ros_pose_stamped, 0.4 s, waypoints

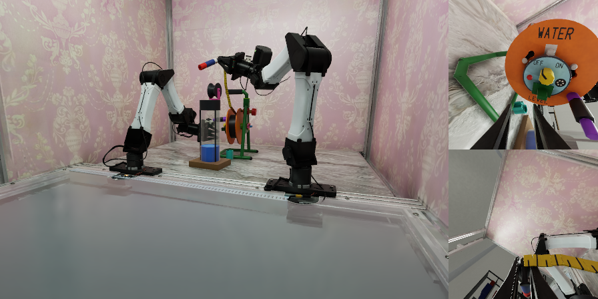R 250 51 432, 12 93 35, 39 28 -88, 15. L 400 130 103, 14 -97 -19, -38 -23 90, 33. Camera -796 -343 273, 92 33 -19, 34 -94 0
right_pose: {position: {x: 0.2503, y: 0.0510, z: 0.4324}, orientation: {x: -0.567, y: -0.068, z: -0.198, w: 0.797}}
right_gripper: {position: 0.0153}
left_pose: {position: {x: 0.3997, y: 0.1299, z: 0.1035}, orientation: {x: 0.765, y: -0.105, z: 0.176, w: 0.611}}
left_gripper: {position: 0.0326}

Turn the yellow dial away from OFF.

right_pose: {position: {x: 0.2502, y: 0.0510, z: 0.4325}, orientation: {x: -0.567, y: -0.068, z: -0.198, w: 0.797}}
right_gripper: {position: 0.0000}
left_pose: {position: {x: 0.4025, y: 0.1203, z: 0.1181}, orientation: {x: 0.748, y: -0.120, z: 0.207, w: 0.619}}
left_gripper: {position: 0.0318}
